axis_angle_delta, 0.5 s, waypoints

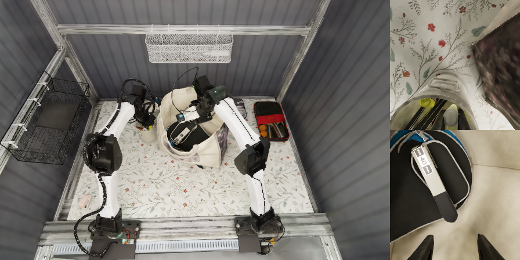R 428 -43 232, 31 31 -90, 84 36 42, 49. L 481 184 122, 26 -21 -94, -68 -73 -3, 11. Camera -161 -16 970, 57 -3 -82, -3 -100 1

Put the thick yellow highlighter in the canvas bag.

right position: -0.2 -2.7 6.7; rotation: 0.51 0.00 -0.86 26.3; gripper: 5.0
left position: 0.3 0.6 9.0; rotation: -0.63 -0.78 0.04 12.9; gripper: 0.0
